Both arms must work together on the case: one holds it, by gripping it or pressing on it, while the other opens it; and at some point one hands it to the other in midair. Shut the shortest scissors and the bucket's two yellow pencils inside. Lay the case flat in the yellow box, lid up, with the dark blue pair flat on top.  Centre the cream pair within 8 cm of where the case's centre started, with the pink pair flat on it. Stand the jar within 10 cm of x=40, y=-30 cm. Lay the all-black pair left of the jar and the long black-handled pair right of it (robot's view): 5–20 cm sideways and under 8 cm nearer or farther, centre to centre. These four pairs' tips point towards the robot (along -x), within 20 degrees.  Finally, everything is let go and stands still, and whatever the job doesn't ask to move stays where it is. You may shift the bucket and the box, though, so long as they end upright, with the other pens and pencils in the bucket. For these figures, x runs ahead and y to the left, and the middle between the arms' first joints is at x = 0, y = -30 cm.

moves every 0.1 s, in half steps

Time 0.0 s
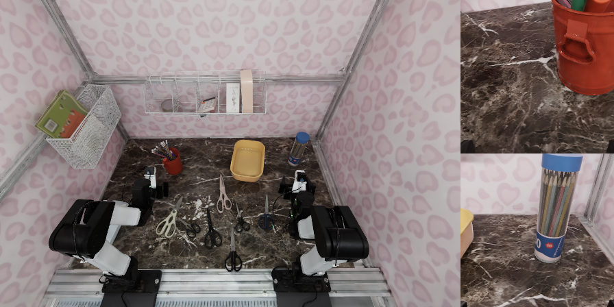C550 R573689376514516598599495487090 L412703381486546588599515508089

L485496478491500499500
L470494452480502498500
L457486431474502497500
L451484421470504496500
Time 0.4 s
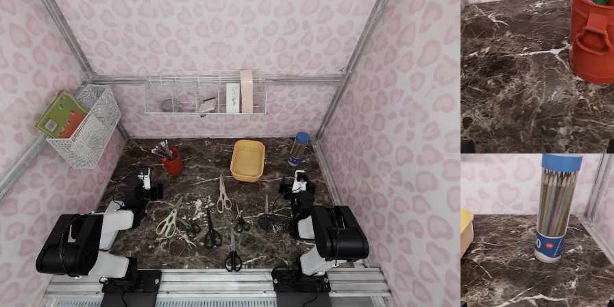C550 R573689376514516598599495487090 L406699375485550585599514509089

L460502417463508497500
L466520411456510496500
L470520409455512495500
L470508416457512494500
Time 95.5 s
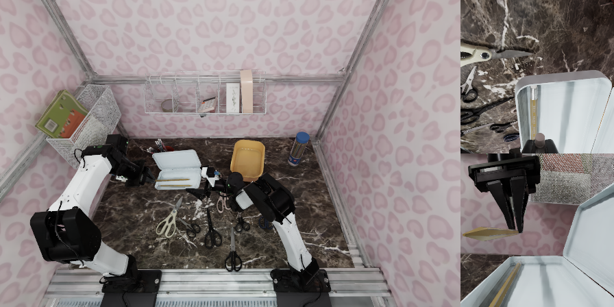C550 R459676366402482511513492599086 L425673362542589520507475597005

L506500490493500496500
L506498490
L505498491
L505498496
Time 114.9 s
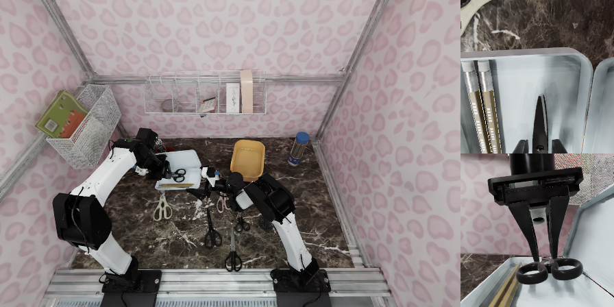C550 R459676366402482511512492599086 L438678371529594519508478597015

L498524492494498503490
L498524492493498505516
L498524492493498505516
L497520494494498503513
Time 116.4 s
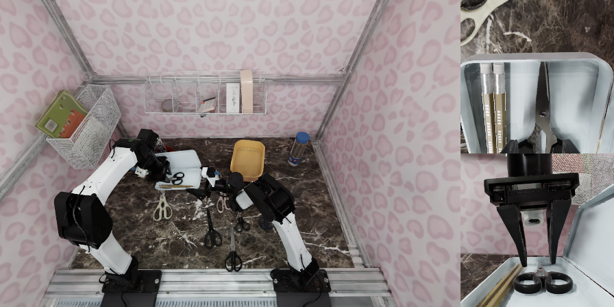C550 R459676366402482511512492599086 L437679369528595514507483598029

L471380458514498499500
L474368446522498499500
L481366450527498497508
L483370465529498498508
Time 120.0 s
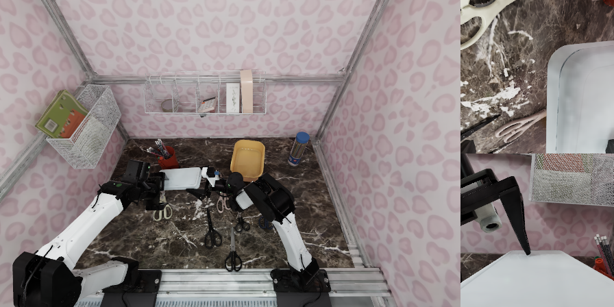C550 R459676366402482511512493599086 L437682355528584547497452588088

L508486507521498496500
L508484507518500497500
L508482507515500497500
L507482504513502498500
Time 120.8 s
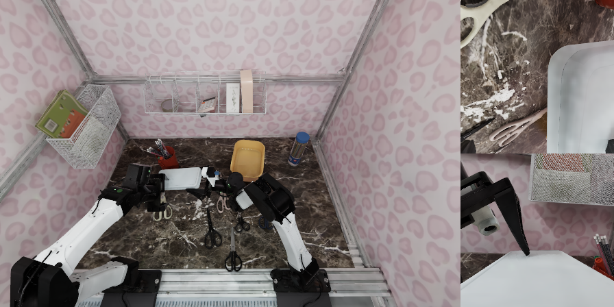C550 R459677366402483511512493599086 L437683355527581552496447585088

L505480503508502498500
L502484504508502498500
L501490505
L501496505
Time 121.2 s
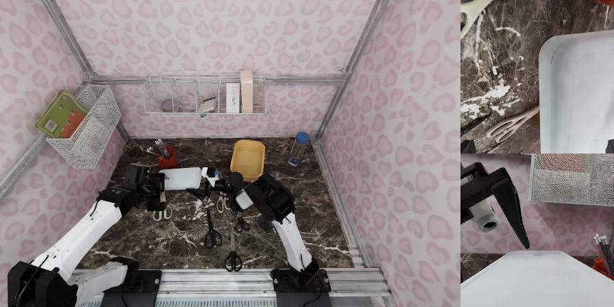C550 R459677366402482511512493599086 L438681355528579554496445583088

hold
hold
hold
hold
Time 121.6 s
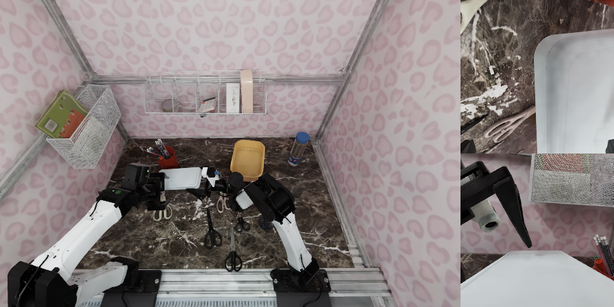C550 R459676366402482511513493599086 L438680356528579555496444583088

hold
R509502496491508499490 L503498506507508495500
R521504491481516501490 L509494517515518490500
R528502488472524500490 L516490525521526484500
R529484489473528503490 L520482533527532481500
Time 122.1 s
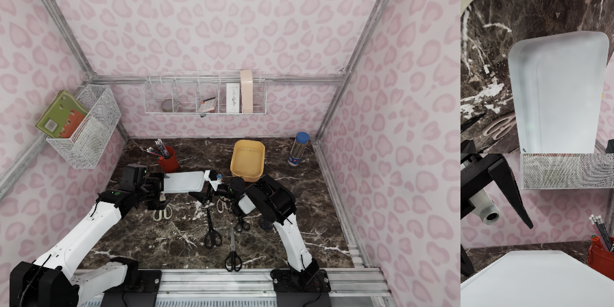C550 R462681364403487520520503598086 L438681357535574557497440580088

R527466493475530507490 L530482536529536478500
R529470498474532506490 L536488537530538476500
R532482500470532504490 L541494537529536473500
R531494502467532502490 L541496537529536470500
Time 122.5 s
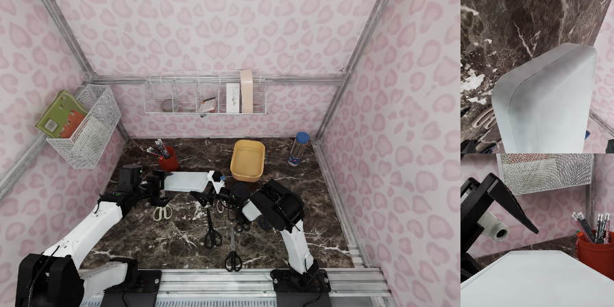C550 R466678362407488533532513594086 L441681362549564558500433574088

R531496502467532502490 L545494538531534467500
R532496500467532502490 L545492538532532465500
R531496499468530503490 L546494533530530464500
R528496500471528502490 L542490531527526465500
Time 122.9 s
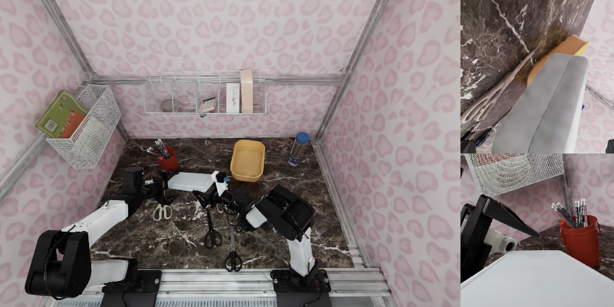C550 R471678360413494548545527585086 L446685366566550556499426567088

R524498502476524502490 L535484527525520468500
R520502502479520500490 L531480522522516474500
R518502501482516499490 L525480517520514477500
R514502499484514500490 L522486515516512479500
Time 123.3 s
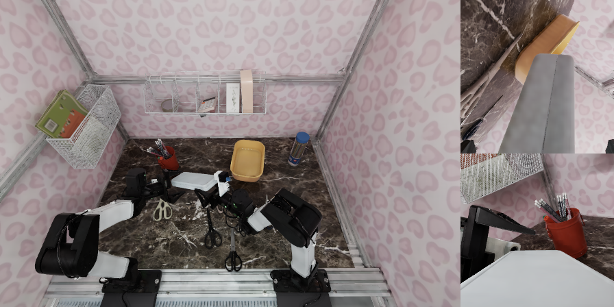C550 R474678361419499559555536576086 L451686369576535554493421561088

R514498496486512501490 L522492510512510479500
R513496494486510501490 L520496509511510481500
R513496494488508500490 L518494508509510484500
R507496495493504500490 L513490505507508488500
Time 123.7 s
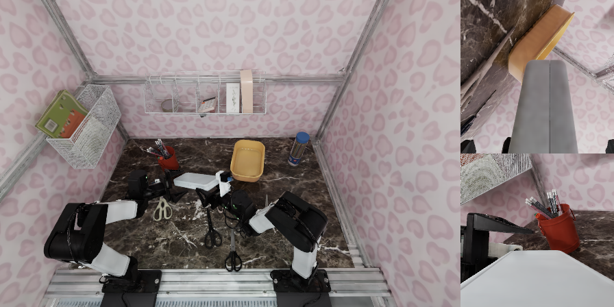C550 R475678361423503563559540570086 L453687371580528553489420559088

R505498496 L510488503507506492500
R501498494 L506490501504504493500
R501496494 L505498499502504497500
R501496494 L504502498499504497460
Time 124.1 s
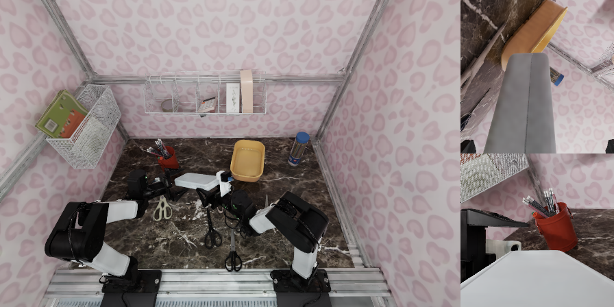C550 R476678361423504564560541569086 L453686371580525554487419557088

R500494493 L504504498499504497460
R499492495 L504504498499504497460
R498494496 L503504499498502499460
L503500499498502499461
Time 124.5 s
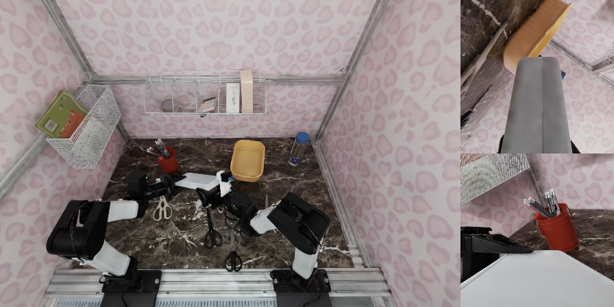C550 R476677360423504564559541569086 L454686371582525552488419558029

L499498502500500500472
L499498502500500500472
L499498502502500501472
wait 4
R500500500500500500514
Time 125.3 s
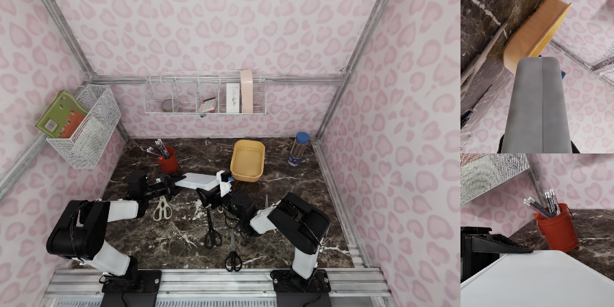C550 R476677360423504564559541569086 L454686371582525552487419558029

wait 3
L501496503
L501496503
R504510493 L501496503
R511516485 L501496503
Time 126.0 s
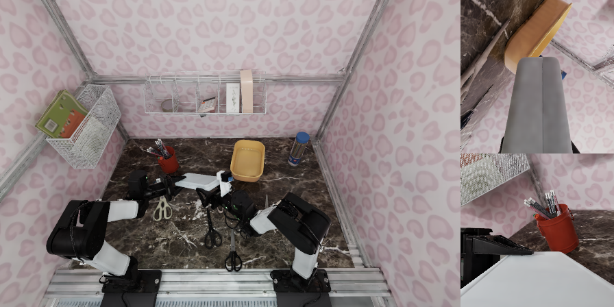C550 R476677360423503564559541569088 L454687370582525552488419558029

R531512470 L501496503
R549508459 L498496503
R564488456 L498496503
R571472460 L498496503
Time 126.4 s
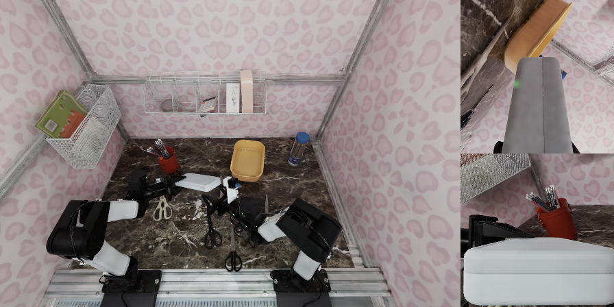C550 R484676353423502563558541570088 L454686371582525552488419558029

R554478474 L501496503
R554486483496502495500
R555496485490502490500
R557502485489502487500
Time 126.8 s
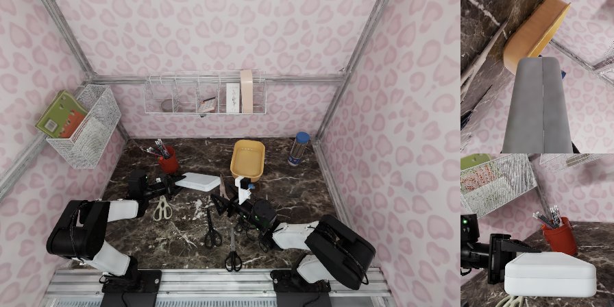C550 R492667349423496564557541571088 L454686371582525552488419557029

R551508476484500472500 L501498498508502502490
R540526467475498455500 L504494498516504505490
R526554462469498441500 L507490495529508510490
R517568463468498431500 L510488494539510513490
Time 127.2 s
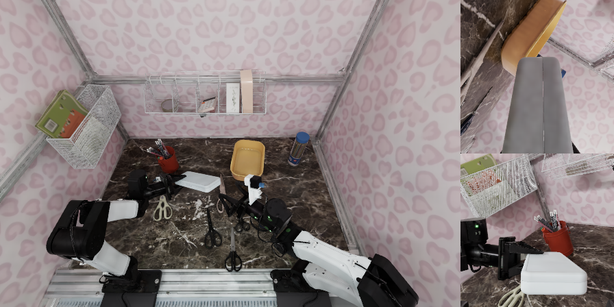C550 R500656343423502563559537572088 L454685371582523553491415552029

R505592471465498424500 L512490491545512514490
R506602473464498422500 L515492486547514515490
R506594485469498422500 L517496482546514517490
R505582491471498426500 L518494480547514518490
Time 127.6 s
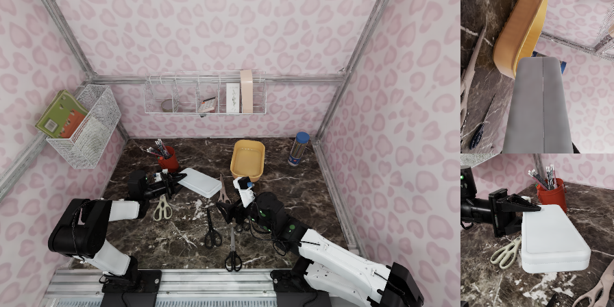C550 R498662338425531558566527570088 L455683372583518553500405533028

R499574502475496428500 L518492480550514517490
R497572505474494429500 L516494479550512517490
R496566511475490430500 L516496479550512517490
R494560515478488434500 L516492479548512516490
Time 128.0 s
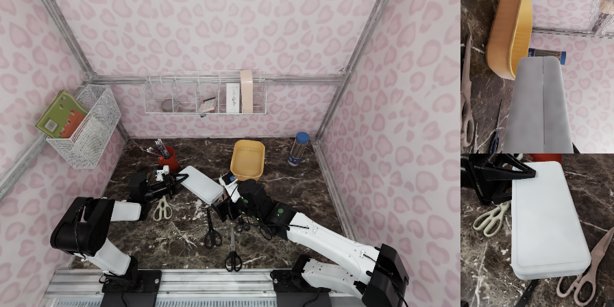C550 R494667340435557551569515571088 L457681371584513553509401511028

R502550508483490449500 L512494484539510513490
R504548505485492454500 L510496483532508509490
R508544502485492459500 L510500483526506508490
R500538507484492460500 L510502483519506507490
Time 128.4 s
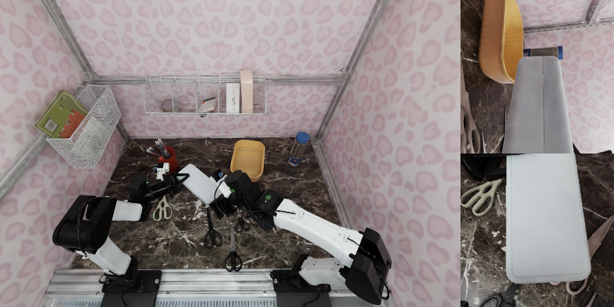C550 R491670342444570544567508574088 L458680370585509552514401496028

R500536507486492464500 L508502482518506506490
R508534502489494471500 L506504485513504505490
R509534501488494472500 L506508485508504502490
R508532502488494472500 L506510485
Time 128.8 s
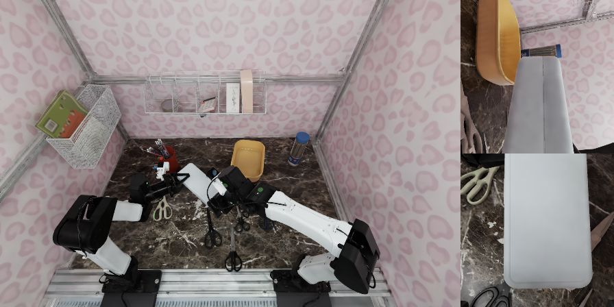C550 R490672343449576540566505575088 L458679370585508552515402490028

R500528507486494471500 L505510484
R504528505488494472500 L505510484
R509528501490496478500 L504508489
R516528496490498481500 L504504493
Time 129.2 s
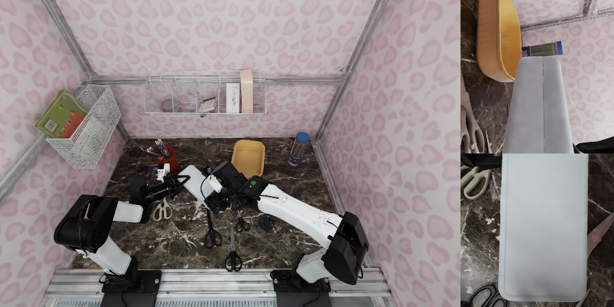C550 R488672345453580537564502577088 L459680369585508551515402489028

R516528496493498484500
R513524498495500485500
R512522500494500487500
R510520499495500488500
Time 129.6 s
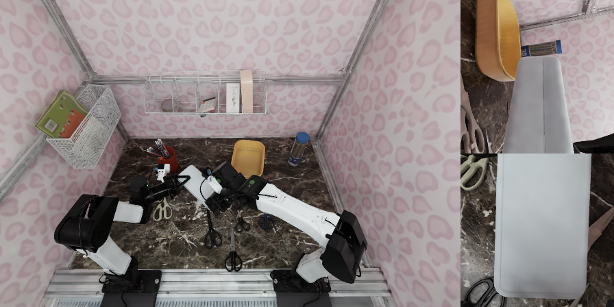C550 R489674344456583535564501577088 L459680368586507551515402488028

R507512500498500492500
R506506501
hold
hold
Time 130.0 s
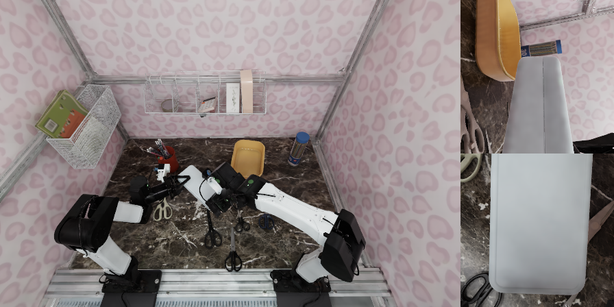C550 R490675344459585534564500577088 L459680368586507551515402488028

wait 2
R485496519494500506500
R472494537488500509500
R455494555482500515500
R450496559476498518500
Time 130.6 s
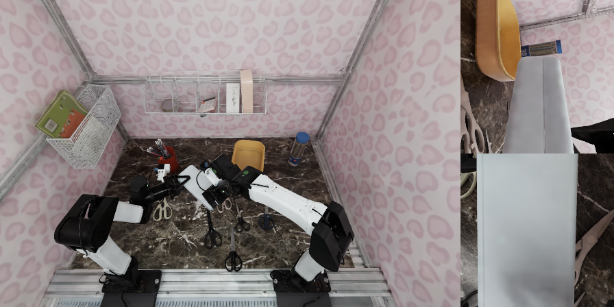C550 R486674352457584532565505576088 L459680368586507551515402488028

R457498538477496517500
R460510525478494515500
R460522516479494513500
R465532508484494512500
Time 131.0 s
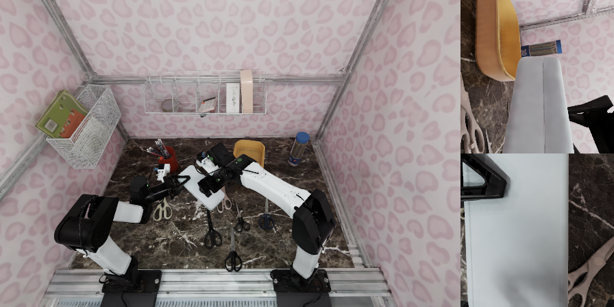C550 R480676360452584524564515575088 L459680368586507551515402488028

R473538498488496509500
R485524494493496508500
R490516494496498507500
R492514493495498504500
